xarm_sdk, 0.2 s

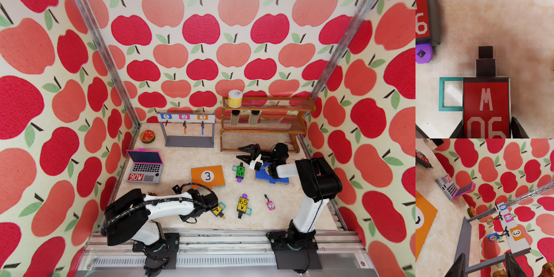R 350 -84 198, 14 99 4, 42 -10 90, 43. L 142 186 41, 34 32 -88, 64 -77 -3, 44. Camera -131 77 889, 64 0 -77, -1 -100 0
right.set_servo_cartesian([350.0, -84.3, 198.2, 87.2, -25.6, 173.4])
right.set_gripper_position(383)
left.set_servo_cartesian([141.9, 186.0, 40.5, -177.9, -28.1, 38.5])
left.set_gripper_position(396)

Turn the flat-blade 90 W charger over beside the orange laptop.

right.set_servo_cartesian([350.0, -84.3, 198.1, 87.2, -25.7, 173.4])
right.set_gripper_position(388)
left.set_servo_cartesian([147.3, 184.0, 32.7, -180.5, -29.4, 40.2])
left.set_gripper_position(0)
